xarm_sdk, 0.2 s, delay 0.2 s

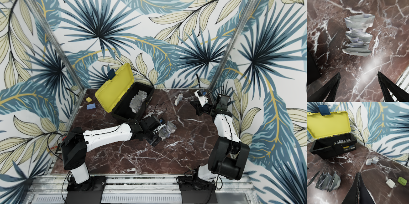R 401 -301 235, 69 62 -38, 67 -74 0, 0. L 237 -71 119, 30 -37 -88, -78 -63 0, 83. Camera -118 -58 894, 62 -1 -78, -1 -100 0
right.set_servo_cartesian([400.8, -301.2, 234.7, -179.9, -67.7, 41.8])
right.set_gripper_position(0)
left.set_servo_cartesian([237.3, -71.1, 119.5, 179.8, -28.2, -50.9])
left.set_gripper_position(761)

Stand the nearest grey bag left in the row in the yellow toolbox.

right.set_servo_cartesian([400.8, -300.9, 235.0, -179.6, -67.7, 41.5])
left.set_servo_cartesian([251.6, -91.9, 97.6, 179.9, -28.1, -49.8])
left.set_gripper_position(768)
